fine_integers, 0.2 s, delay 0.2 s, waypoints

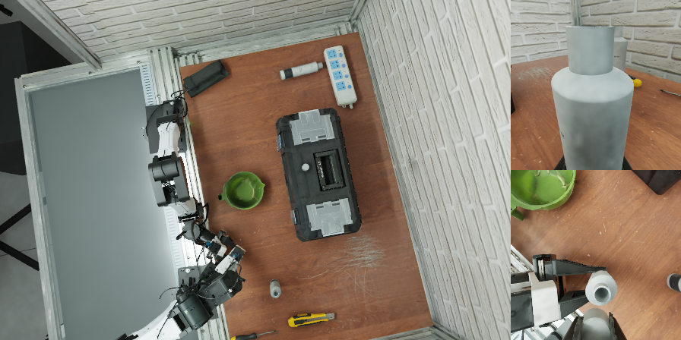R 159 -192 199, 32 35 -88, 74 -67 0, 20. L 176 -179 72, 82 -58 -2, -58 -82 0, 32. Camera 260 -65 1332, 1 13 -99, 99 -12 -1
15890,-19203,19892,-26259,-11621,-6575,2020,17551,-17945,7238,18851,-6047,18569,3167

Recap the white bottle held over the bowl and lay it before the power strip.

16982,-18649,19466,-26386,-11440,-6402,0,17554,-17971,7261,18803,-6030,18644,0
